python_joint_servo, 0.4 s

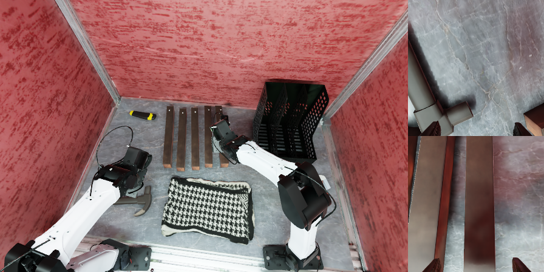R joints 33 114 82 -24 16 25, 440 -75 93, 59 3 -80, 6 -100 1, 56. L joints -17 75 51 -52 -17 -89, 259 278 111, 31 22 -93, 92 -30 24, 61. Camera 6 5 853, 52 0 -85, -1 -100 -1
right.servo_j([0.580, 1.997, 1.432, -0.428, 0.286, 0.435])
right.gripper.move(0.056)
left.servo_j([-0.290, 1.304, 0.883, -0.903, -0.299, -1.553])
left.gripper.move(0.061)

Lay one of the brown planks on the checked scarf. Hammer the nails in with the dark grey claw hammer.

right.servo_j([0.579, 1.999, 1.439, -0.431, 0.294, 0.439])
left.servo_j([-0.219, 1.380, 0.980, -1.205, -0.117, -1.820])
left.gripper.move(0.060)
